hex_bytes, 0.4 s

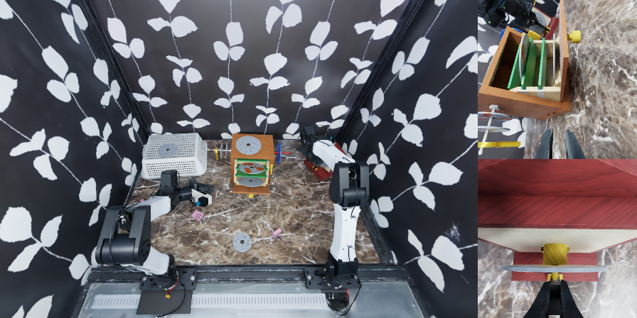R 414 747 626, 57 75 32, 50 -1 -87, 12. L -112 730 440, 86 33 40, -4 81 -59, 13. Camera 856, 1 77 64, 100 -1 0

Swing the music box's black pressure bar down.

6D37D67CF86171B833E6F800800800800800800DDF
